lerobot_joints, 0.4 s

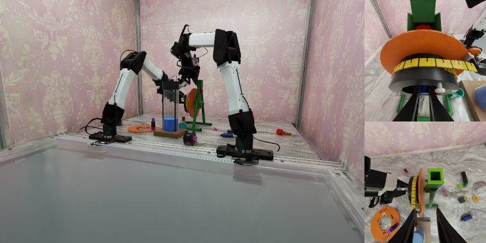R joints 56 109 116 -71 35 55, 326 2 264, 67 -3 -74, -10 -99 -5, 37. L joints -12 120 92 -42 68 69, 397 57 153, -7 -93 -36, -100 8 -1, 16. Camera -796 -343 273, 92 33 -19, 34 -94 0
{"right_j1.pos": 55.8, "right_j2.pos": 108.9, "right_j3.pos": 115.6, "right_j4.pos": -70.6, "right_j5.pos": 35.0, "right_j6.pos": 54.7, "right_grip.pos": 40, "left_j1.pos": -12.2, "left_j2.pos": 119.6, "left_j3.pos": 91.8, "left_j4.pos": -41.9, "left_j5.pos": 67.8, "left_j6.pos": 69.3, "left_grip.pos": 17}

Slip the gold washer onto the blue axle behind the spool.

{"right_j1.pos": 46.2, "right_j2.pos": 99.4, "right_j3.pos": 102.6, "right_j4.pos": -75.4, "right_j5.pos": 23.8, "right_j6.pos": 47.8, "right_grip.pos": 60, "left_j1.pos": -12.2, "left_j2.pos": 119.6, "left_j3.pos": 91.8, "left_j4.pos": -41.9, "left_j5.pos": 67.8, "left_j6.pos": 69.3, "left_grip.pos": 0}
